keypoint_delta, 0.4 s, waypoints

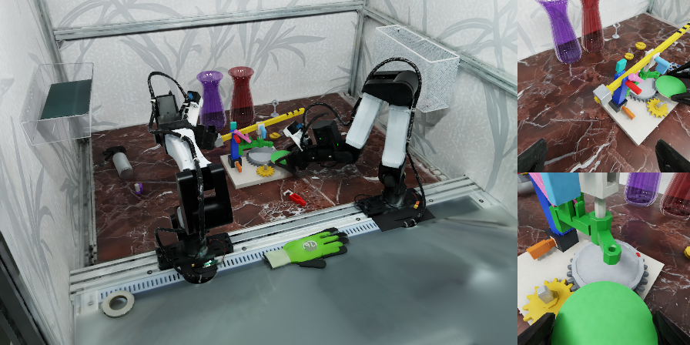R 85 802 1170, -79 40 47, 51 -1 86, 83. L -172 641 1054, 29 46 84, 95 0 -32, 93. Camera 861, 0 60 80, 100 0 0

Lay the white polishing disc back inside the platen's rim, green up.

R500496504519495536477495466 L501500501503501497494502499
